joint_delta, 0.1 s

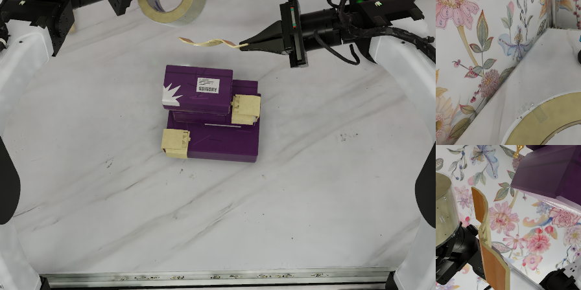R joints 13 113 95 -37 -69 101, 403 -53 223, -1 95 -30, -91 -13 -40, 1. L joints -9 116 96 -1 46 26, 543 98 252, 53 -81 -26, -85 -49 -20, 22. Camera -1 5 851, 35 -1 -94, -2 -100 0

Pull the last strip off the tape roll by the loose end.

R490490497469477472499 L501504504496512502478
